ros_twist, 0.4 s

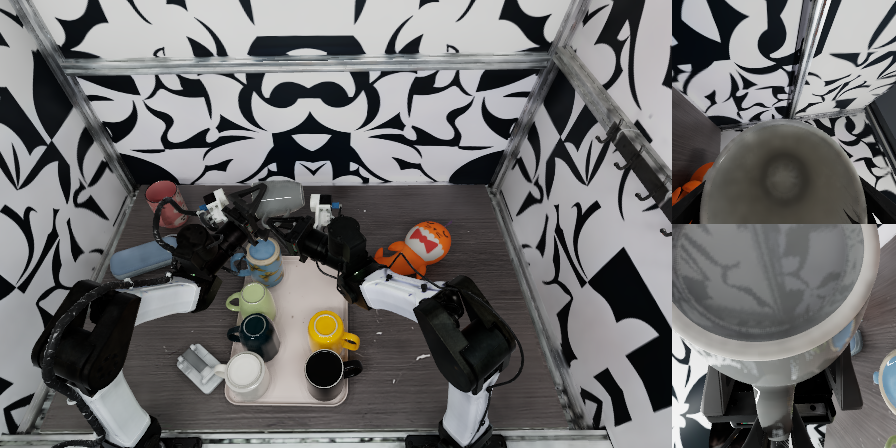R 394 63 252, 50 87 1, 15 -8 -98, 13. L 455 83 260, 76 -62 18, -17 7 98, 93. Camera -118 -64 897, 62 -1 -78, -1 -100 0

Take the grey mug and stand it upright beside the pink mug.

right_twist: {linear: {x: 0.000, y: 0.000, z: 0.000}, angular: {x: 0.00, y: 0.00, z: 0.00}}
right_gripper: {position: 0.000}
left_twist: {linear: {x: -0.002, y: -0.004, z: 0.003}, angular: {x: 0.00, y: -0.01, z: -0.01}}
left_gripper: {position: 0.091}
